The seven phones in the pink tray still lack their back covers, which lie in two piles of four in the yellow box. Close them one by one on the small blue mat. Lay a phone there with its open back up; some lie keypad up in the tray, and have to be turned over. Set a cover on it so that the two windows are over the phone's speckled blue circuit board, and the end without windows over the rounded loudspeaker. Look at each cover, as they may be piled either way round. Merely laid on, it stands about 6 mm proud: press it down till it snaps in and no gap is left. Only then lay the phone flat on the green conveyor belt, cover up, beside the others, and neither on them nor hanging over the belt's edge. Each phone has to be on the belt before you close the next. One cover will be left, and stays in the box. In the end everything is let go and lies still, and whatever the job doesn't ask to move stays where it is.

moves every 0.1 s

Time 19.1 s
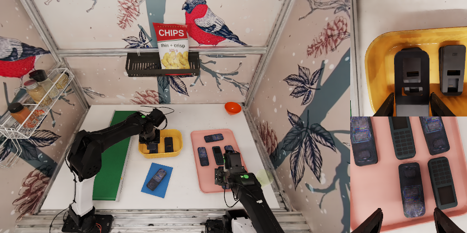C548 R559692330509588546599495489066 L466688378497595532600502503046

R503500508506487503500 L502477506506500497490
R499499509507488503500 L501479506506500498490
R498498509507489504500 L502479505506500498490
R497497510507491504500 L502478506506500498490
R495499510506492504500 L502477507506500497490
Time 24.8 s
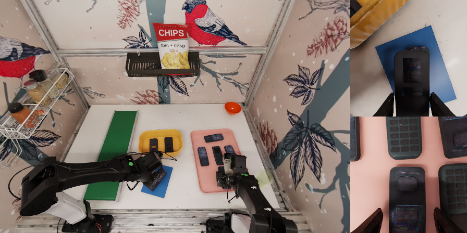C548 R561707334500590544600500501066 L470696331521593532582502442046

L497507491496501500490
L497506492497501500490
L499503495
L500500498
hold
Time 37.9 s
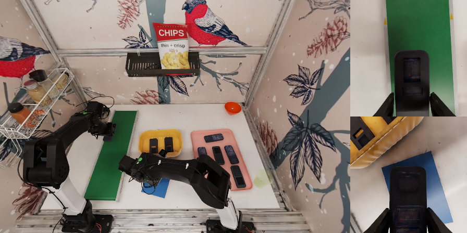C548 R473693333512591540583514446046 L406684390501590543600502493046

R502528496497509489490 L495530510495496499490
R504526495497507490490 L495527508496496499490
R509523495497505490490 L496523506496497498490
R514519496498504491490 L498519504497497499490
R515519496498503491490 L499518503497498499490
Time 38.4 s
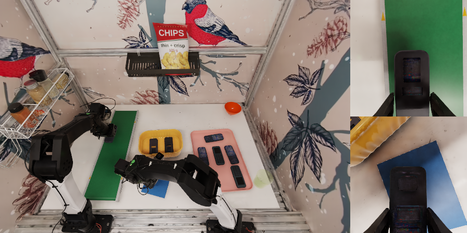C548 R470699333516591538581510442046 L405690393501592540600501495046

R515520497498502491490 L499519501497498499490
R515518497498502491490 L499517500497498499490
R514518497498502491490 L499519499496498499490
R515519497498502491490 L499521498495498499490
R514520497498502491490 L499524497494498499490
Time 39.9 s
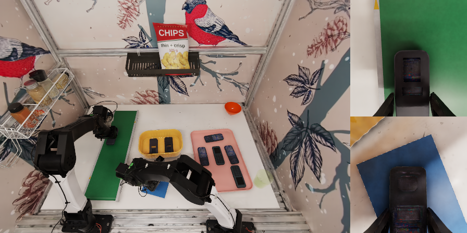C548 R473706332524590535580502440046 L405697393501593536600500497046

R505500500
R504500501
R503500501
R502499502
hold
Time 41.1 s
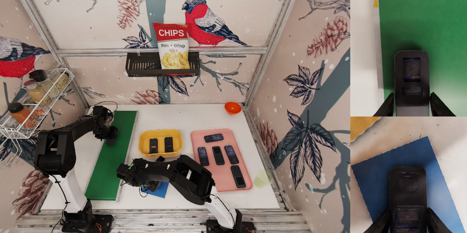C548 R474707331526590535580500440046 L405697393501594535600500497046

R498498500
R498498500501500501537 L500499500500500500517
R499498500501500501537 L500499500500500500517
R499498501501501501523 L500499500500500500512
R499498500 L500498499
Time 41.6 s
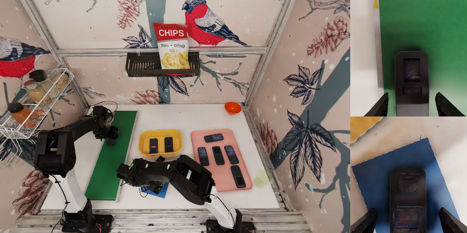C548 R474706331526590536580500440082 L405697393501593536600500497061

R497491501501501503500 L500492500502500500500
R495485501501500505500 L500485501504500500500
R494476502502501507500 L500476502505500500500
R493471502503500507500 L500467503507500500500
R502465503502499505500 L511461500505500500500
R510461504501497502500 L522456498
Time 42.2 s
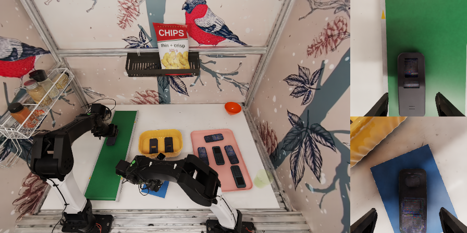C548 R473698332520590538580508441081 L405690393501592540600500498061

R524469508500494500500 L535462496501499500500
R536479512500492498500 L544471493
R544492514500490496500 L544481489498497500500
R541498515501488497500 L541487488498496500500
R535499516501486499500 L540488490499495500500
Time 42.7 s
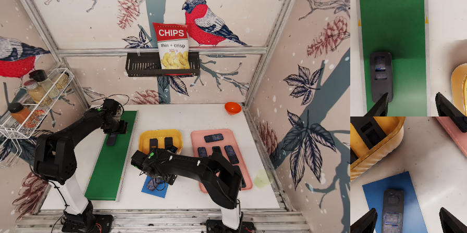C548 R490690336519590539585505447082 L423683391502592540600499496061

R532498517502485500500 L540491492500495501500
R531496519502485501500 L541493493500495501500
R530497519502485501500 L541495494499495501500
R530498519502485500500 L540499494498495501500
R529500518502484500484 L540502493497495502500
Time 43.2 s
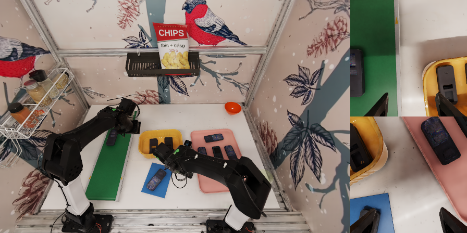C548 R509689342517588544591503459078 L442680389503591541600498497061

R529501517501484501484 L540504492497495502500
R528501517501483501492 L540503492498495502500
R527501518501483502500 L539502492498495502500
R525502518501482502500 L539502492498495503500
R525502519501482502500 L539502492498496503500
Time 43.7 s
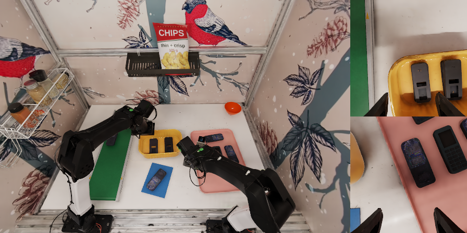C548 R528689347514588545595500470066 L460680386503592539600497498061

R525503519502481502500 L539503491498496503500
R525503520503481502500 L538504490498496503500
R524503520503480502500 L538504490498496504500
R524502522504480502500 L537506490498496504500
R523501523504479503500 L537509490498496504500
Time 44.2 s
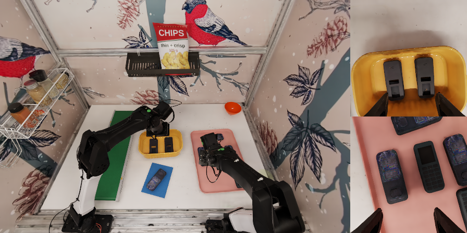C548 R545692352511588545598497483066 L479679384504592539600496499061

R522500523505479503500 L533511489498496504500
R510499520505482503500 L520511491498496504500
R505498519506483503500 L509517493499496504500
R503499518505484503500 L502521496500497503500
R506501517505486504500 L500525498500497503500
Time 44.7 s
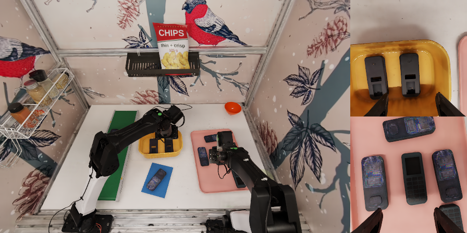C548 R556692356506588548600496496066 L488683382503592538600496501061

R507502516504489503500 L501526498501498502500
R502503515503489504500 L503520500
R498503514503490504500 L503515501
R496504514503492504500 L503511502
R494505514503493504500 L502512500
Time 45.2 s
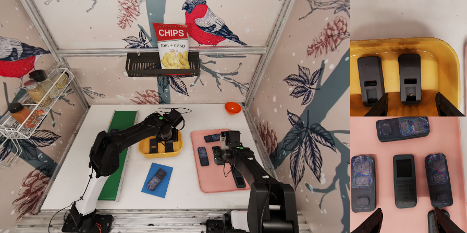C548 R560693357503588548600495502066 L488689382504592539600495503061

R494507514502494504500 L500515498502500502500
R495508513501495505500 L499515498
R495507512501496505500 L500512498
R494504512502496505500 L502504500
R492501513503496504500 L501501500
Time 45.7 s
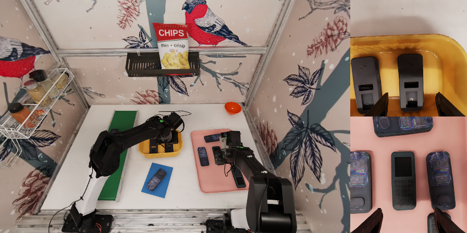C548 R561696357502589545600495504066 L488693382504592539600495503061

R492499513504496504500
R492499513504497504500 L499502497
R492499513504497505500 L499502497
R492499513504497505500 L498502497
R493499511503497504500 L499501497
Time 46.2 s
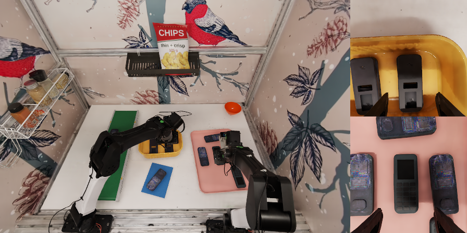C548 R560696358500589546600498506066 L488693382503592540600495502061

R496497509503498503500 L498501498
R498496506 L498501499
R499496505 L498501499
R500497503 L498501499
R501498501 L499501499
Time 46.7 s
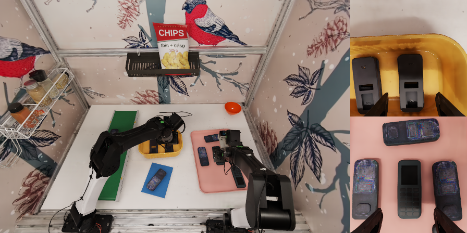C548 R559696361497587549600500507066 L488693382502591541600497503061

hold
hold
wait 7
L501507500
L501514501498500501500
L501514501
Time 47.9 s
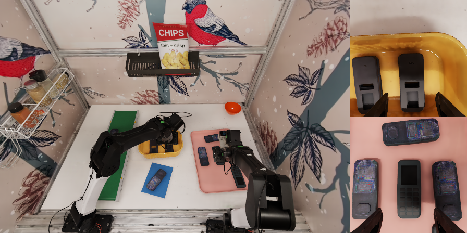C548 R559696360497587549600500507066 L488695382501592540600497503061

L501518501
L502516501498500501500
L502512501
L502513501
L502512502
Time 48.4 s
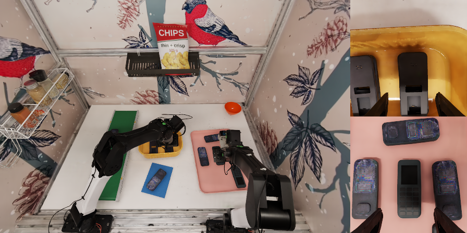C548 R559696360497587548600500507066 L488698381500592538600499503061

L502512502
L501514501499500501500
L501517500
L500517500
L501512500
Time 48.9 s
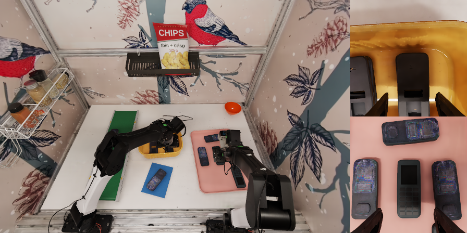C548 R559696360497587548600500507066 L488702382499593538600500503061

L501508500
L501506500
L500506500
L500507499
L500507499
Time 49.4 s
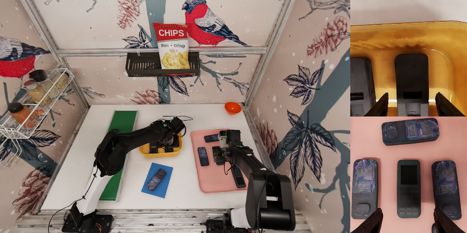C548 R559696360497587548600500507066 L488702382499593538600500503061

L500506499
L500503500
hold
hold
hold
L500499500499500500494
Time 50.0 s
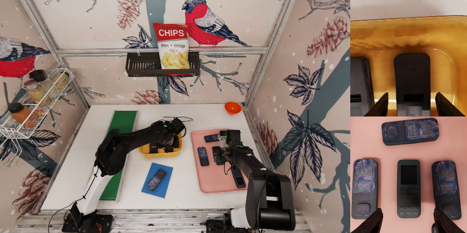C548 R559696360497587548600500507066 L488704382499593537600500503060

L500498500499500500494
hold
L500498500
L501498500
L501497501
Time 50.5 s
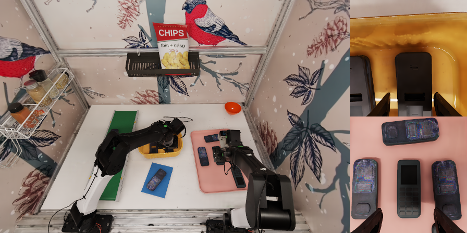C548 R559696360497587548600500507066 L488704381498593537600501503056

L502498501
L502498501
hold
hold
hold
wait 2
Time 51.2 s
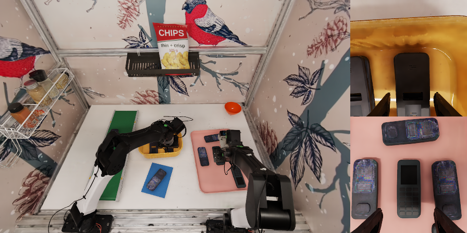C548 R559696360497587548600500507066 L488703382499593537600500503056

L500500500500500500481
L500500500500500500481
L500500500500500500490
L500500500500500500492
L500500500500500500492
L500500500500500500492
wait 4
R500502501 L500494501501500499490
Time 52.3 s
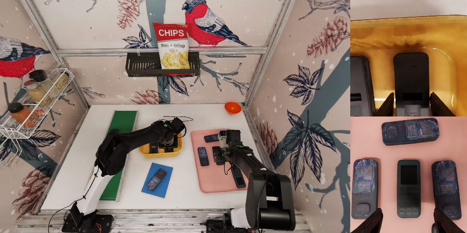C548 R559696360497587548600500507066 L488703382499593537600500503046

R500504501 L501488502502500498490
R500506502 L502480502503500497490
R500508503 L503473502504500496490
R500512502 L502458502503499497490
R500515502 L500444501502498498490
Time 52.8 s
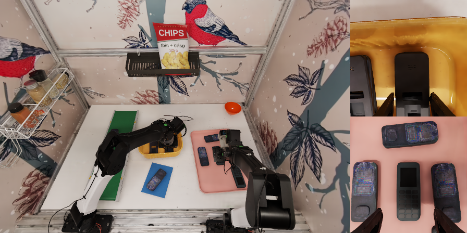C548 R559696362497587550600499507066 L489700382499593536600500503046

R500514500 L500447502503498498490
R500515499 L493453489501501500490
R500516498497500500500 L484460477498503503490
R500517498497500500500 L482458473498505503490
R500518497497500500500 L482463466500509501490
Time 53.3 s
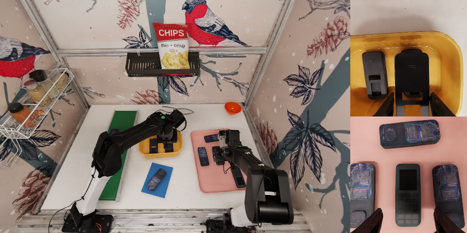C548 R559698363497587549600499507066 L487686379499593536600500502046

R500518497 L481474459501514500490
R500518498 L480485454501517500490
R500517497497500500500 L486488458503519498490
R500515497497500500500 L490488462504520496490
R500514497497500500500 L490488463504520495490
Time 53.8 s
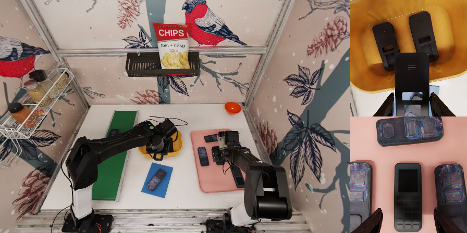C548 R559701363497587549600499507066 L477685360502595533598504483046

R500512496497500500500 L496487477504515495490
R500513496497500500500 L496488476504515495490
R500512496497500500500 L494490473504516495490
R500514496497500500500 L487494461503518497490
R500513496497500500500 L492490472503514496490
